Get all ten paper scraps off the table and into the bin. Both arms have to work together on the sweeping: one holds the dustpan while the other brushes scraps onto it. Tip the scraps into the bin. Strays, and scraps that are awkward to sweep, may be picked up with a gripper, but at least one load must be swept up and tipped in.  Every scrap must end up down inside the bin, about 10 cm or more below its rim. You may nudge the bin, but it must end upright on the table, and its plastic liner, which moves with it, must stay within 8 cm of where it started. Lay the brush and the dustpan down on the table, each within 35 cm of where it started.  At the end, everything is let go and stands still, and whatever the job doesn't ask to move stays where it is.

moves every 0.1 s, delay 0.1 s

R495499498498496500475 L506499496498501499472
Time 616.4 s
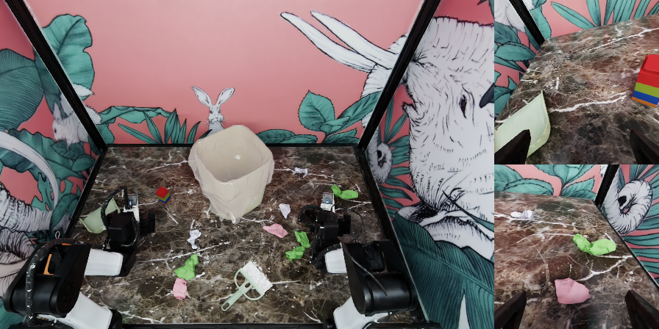C551 R571710373533539586594478474099 L401712372474542587595527515098

R490499495496492500475 L512498492497501498472
R481497491493485501487 L523495486495503496485
R474496487491480501500 L530492481494503495500
R469500485488476501500 L531495477491502494500
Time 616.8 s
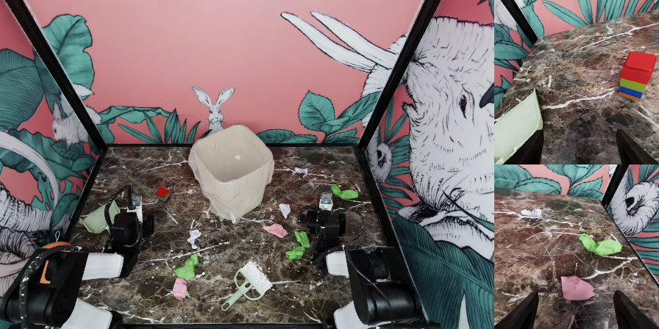C551 R567708371524542588596479484074 L408710369480546587596525509071

R467506483485475501500 L530501475488500494500
R466512482483474501500 L529505475487499494500
R465511482483474501500 L529503478488499495500
R465507486484473501500 L529500481489499495500
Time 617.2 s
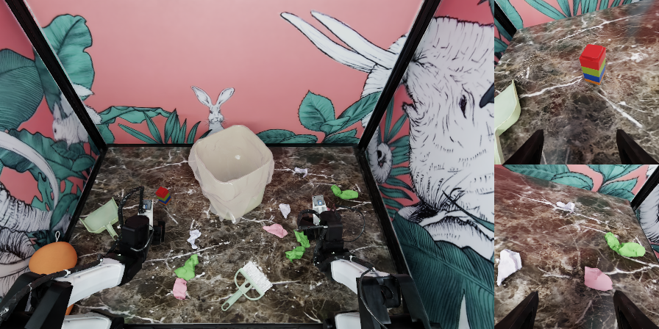C551 R558709366503554584597479510074 L420711361488556582598519501071

R464502488486473502500 L529498483490499495500
R463502489486473502500 L530498484490498494500
R462504487486473502500 L530498484490498494500
R461505487486472502500 L531499484491498494500
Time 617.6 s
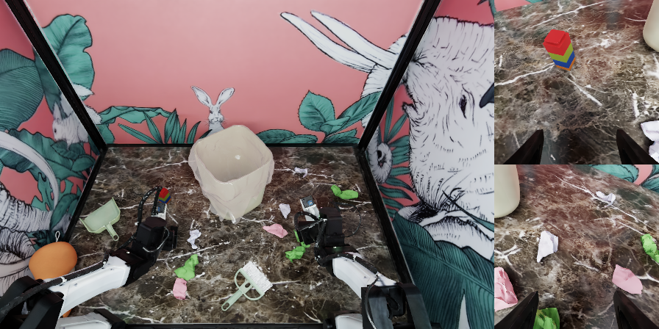C551 R549710364483564575592483535074 L432712356496565575599513494071

R460506487486472503500 L530501485491499495500
R469506489489479503500 L518502490493497497500
R471506488490480503500 L516502492493497498500
R473505489491481502500 L516501493494497497500
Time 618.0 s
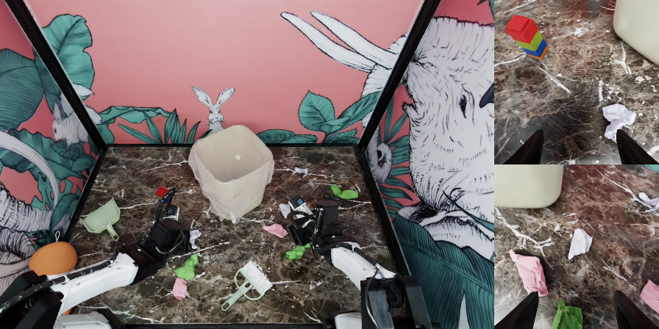C551 R541711362469571564584488554074 L441713352501571570599508491071

R472503491491481502500 L520499494495499497500
R478501493493486502500 L514498496497499498500
R481501493494488503500 L511498497497499498500
R483501493494489503500 L511498497497499498500
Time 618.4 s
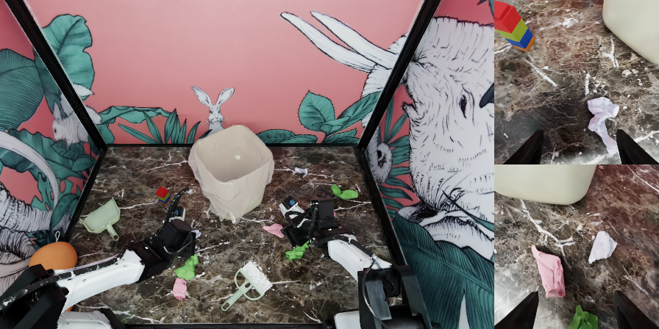C551 R535713360461575554575492565074 L446714350503575567599505491071

R483501494494489503500 L513498498497500498500
R484500494495490502500 L513498498497500498500
R485499494496490502500 L511498498497500498500
R485500494495491502500 L511497498
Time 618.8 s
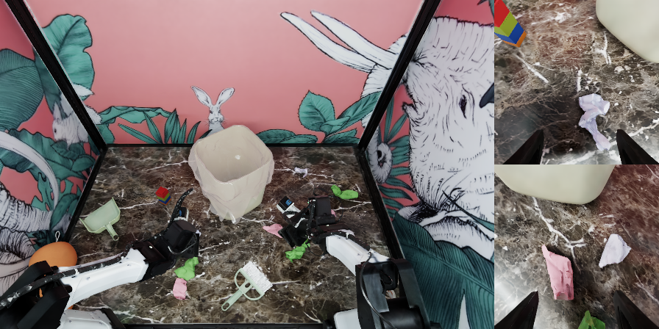C551 R532714359456577547570495572074 L450714349504577564599502490071

R485500494495491503500 L511497499498500499500
R486500495495492503500 L510497499
R489499495496493503500 L506497500
R491498495497495502500 L504497500
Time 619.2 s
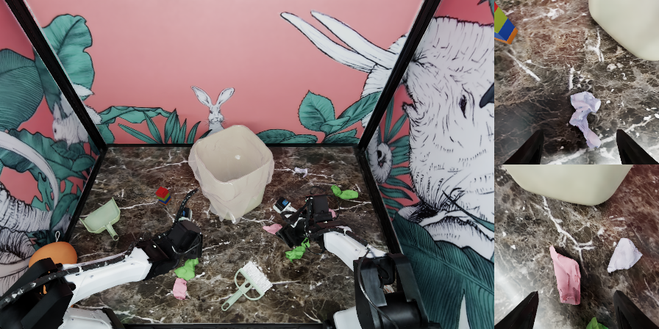C551 R530714359454578543566497575074 L452715348505578563599501490071

R492497495498496502500 L503496501
R493497496498497502500 L502496501
R494497496498497502500 L502495502
R495497498498497502500 L502495502
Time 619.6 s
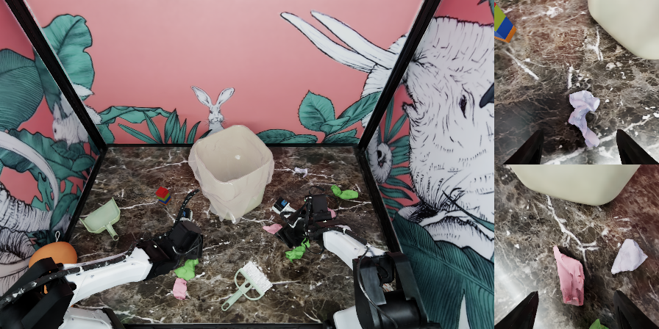C551 R529714358453578541565499576074 L452715348505578563599501490071

R496498498 L502496502
R497500499
R499502498
R500502499
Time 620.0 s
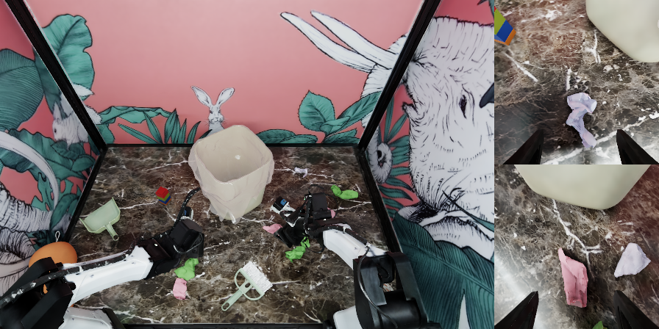C551 R528714358451578540563500578074 L453714348506578563599501490071

hold
hold
hold
R498505502500501500494 L500505503
R496511504501501500494 L501511505
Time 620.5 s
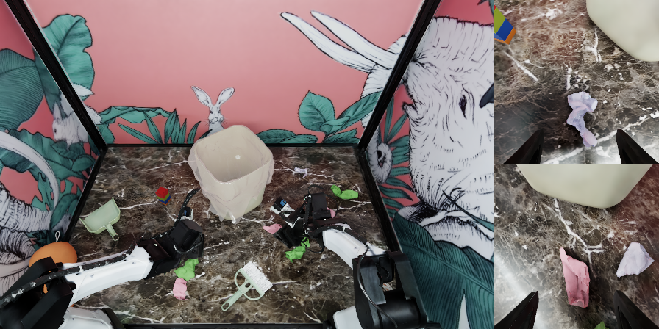C551 R528714358451578539563501578073 L453714348505578562599501490071

R493518506501501500495 L502518508
R493521508 L502520510
R495522507 L501519510
R497520506 L500517508
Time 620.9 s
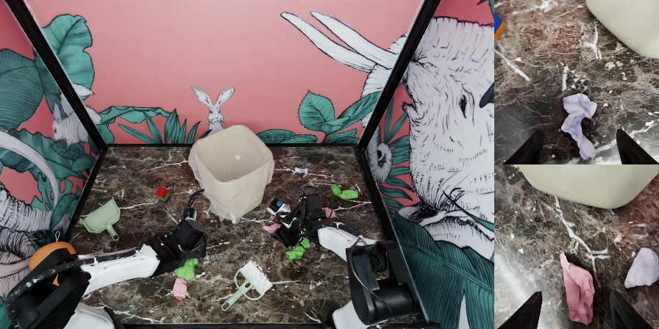C551 R525720359449578537561502579067 L455720350505579562599502490071

R498516505502503500500 L498516506
R499513505502503499500 L498514505
R500512504502503499500 L497513504
R501510503501503499500 L497510502
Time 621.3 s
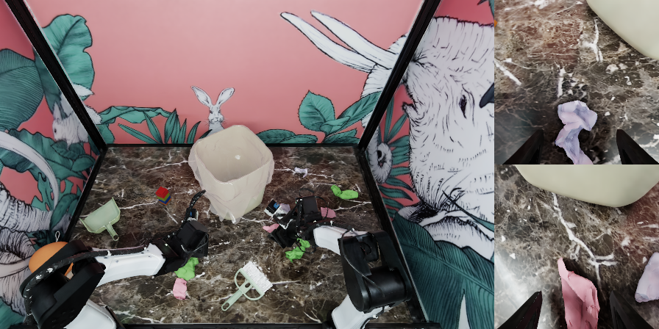C551 R523723360449577537561502579067 L455723352505578562600502491071

R502510502501503498500 L496511501
R502511501501503498500 L497512500
R503510501500503498500 L496512500
R504511500500504498494 L496511498499501500494
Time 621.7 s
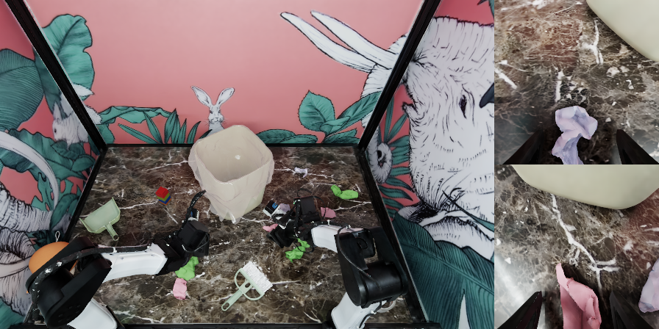C551 R522725361448577538561502580067 L455725353505577563600501491071

R505510499500504498494 L495510498499501500494
R505508499501504498489 L495509497499501500489
R505508499500503498489 L495509497499501500489
R505507499500503498489 L495508497499502500489
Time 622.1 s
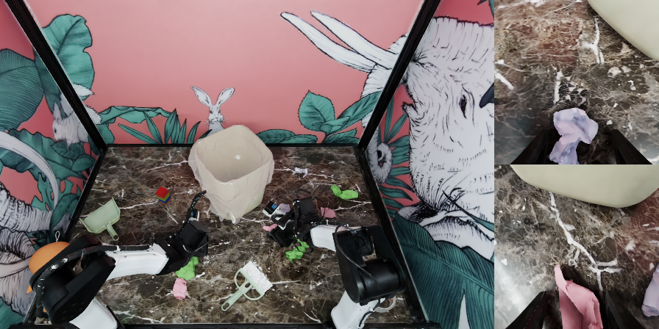C551 R522726362448577538561501579052 L456726354505577563600501491057

R505507498500503498489 L495507497499502500489
R505507498499503498489 L495507496498502500489
R505507498499503498489 L495507496498501500489
R505506497499503498489 L496507496498501500489
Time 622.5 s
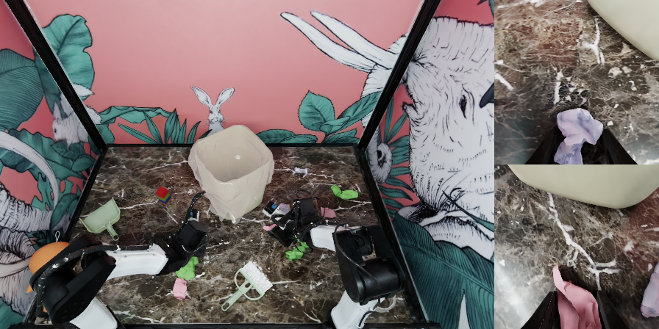C551 R522726362449576540562501579036 L455726354506577564600500491041

R505506496499502498489 L496507495498501501489
R505506496498502498489 L497506494497501501489
R505506496498501497489 L498506493497501501489
R505506495497501497489 L498506493496501501489
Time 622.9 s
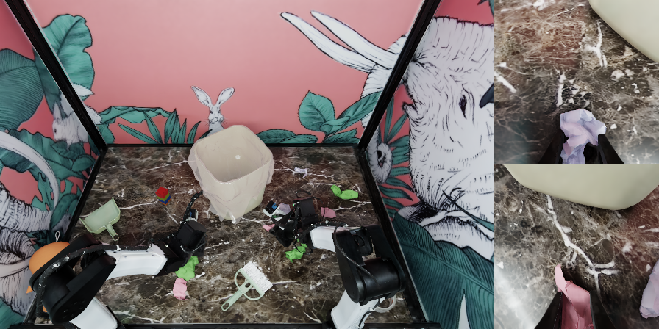C551 R522726363448575541562500578024 L455726355506576565600500491030

R505506495497501497494 L499506493496501501494
R504506495497501498494 L498506493496501501494
R504506495497501498494 L498506493496501501494
R504506495497501498504 L498506493497501501504
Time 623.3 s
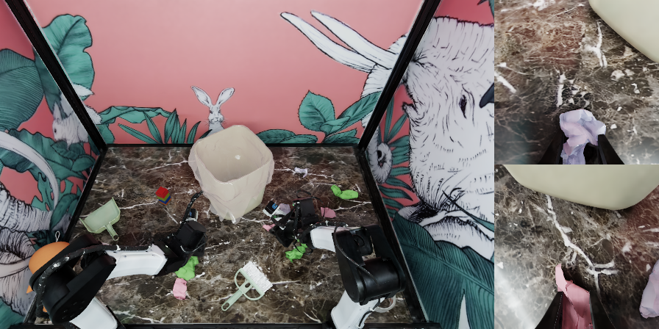C551 R522726363448575541562500578024 L455726355506576565600500491029

R504506495497501498500 L498506494497501501500
R504506495497501498500 L498506494497501501500
R504506495498501498500 L498506494497501501500
R504506495498501498500 L498506494497501501500
R504506495498501498500 L498506494497501501500
R504505495497501498500 L498506494497501501500
R508494492497501498500 L497494489497501501500
R512482489497501498500 L496483484497501501500
R514460485499500500500 L493461483500501501500
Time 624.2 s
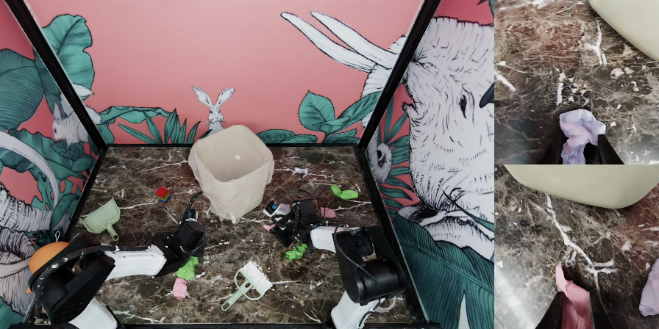C551 R523726361450577540563500578024 L454726353506577563599500490029

R513440486503499503500 L493440488505501498500
R507422492508499507500 L493423503513502494500
R501415496511498509500 L492418514518504493500
R495412499511497511500 L494416524521506492500
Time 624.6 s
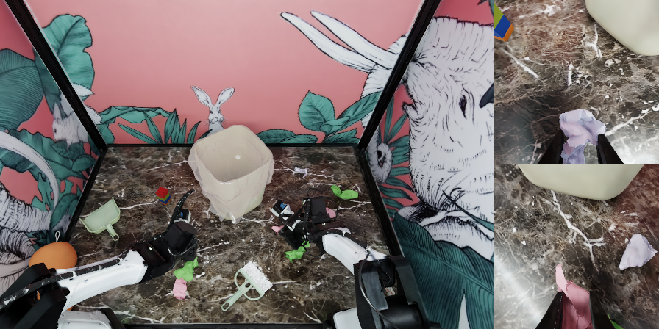C551 R529712356454578541566499575024 L451712347510577563599498486029

R493411498511497512500 L495414530523506492500
R492434499508496511500 L501432526520505494500
R490432500508496511500 L505428527520507494500
R490428501507496512500 L506422529521508493500
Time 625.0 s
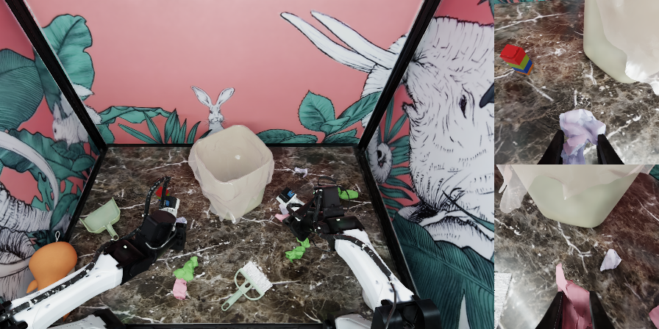C551 R530692354451573546567498575024 L448695351519567571598495479029

R489435503508497511500 L505428527520505493500
R487424507511497512500 L509417530522506492500
R485422507510497512500 L512414531522507492500
R485433507509497511500 L510424528520505493500
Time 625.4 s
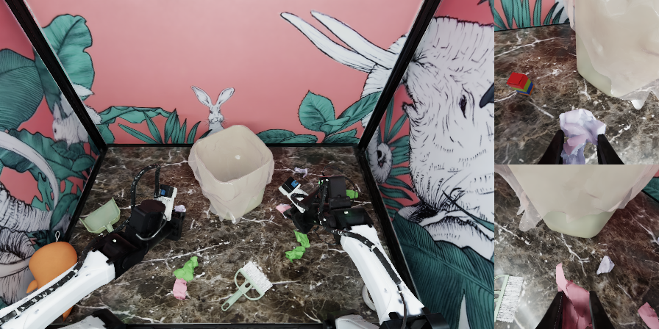C551 R529677356448570549567498574024 L449681357527559576596493472029

R480430515509497511500 L514422532520506493500
R476433518507497510500 L518422533518507494500
R478442517507496509500 L515430530517505495500
R473441525508497509500 L520426534517506495500
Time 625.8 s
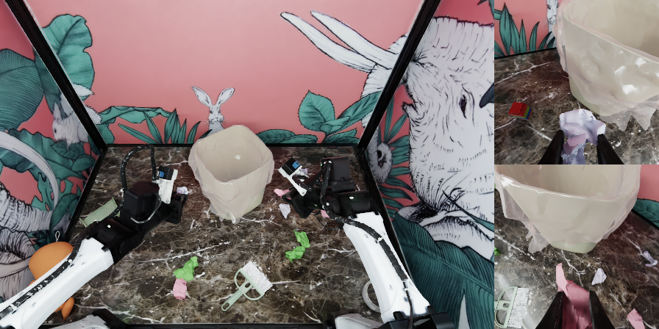C551 R526664361446566551568498573024 L452669363533553578594492466029

R470444531506498508500 L524427536516507496500
R473452528506498507500 L520436532514505496500
R475458529507499507500 L520442531513504497500
R476465527506500506500 L520450529511504499500
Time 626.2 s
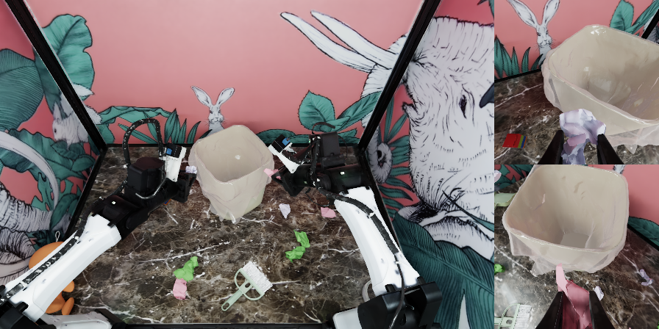C551 R519654370444565551568501574024 L459658372540549577590493458029

R470462535507500506500 L526449536511505499500
R476465528508499505500 L520455528511504498500
R477469527507500505500 L520463527510504499500
R476471529507500505500 L523469529508504500500
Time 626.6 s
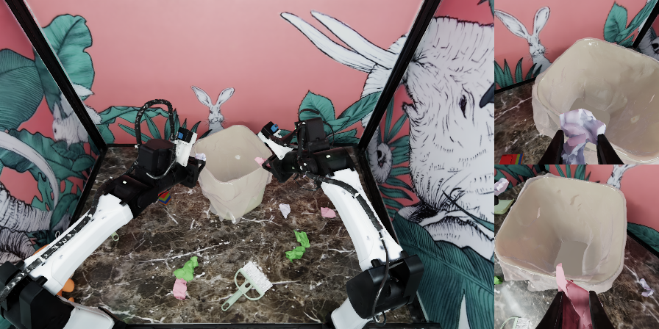C551 R513653378445566551568501573023 L465654380543551575588494454029

R471470535507500505500 L528469536508504500500
R475473528507499505500 L523471530509503500500
R479475524506499505500 L520476523508503500500
R482474519507499506500 L517475519509503499500
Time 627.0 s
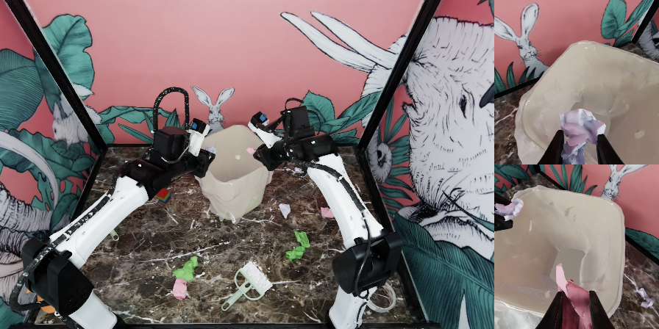C551 R507653387446568550569501572023 L472656388544555571587496450029

R481472519508499506500 L517472520509502498500
R482475517508499506500 L515474519509502498500
R483474515507498506500 L514473517510501498500
R485473513508498506500 L512472516510501497500
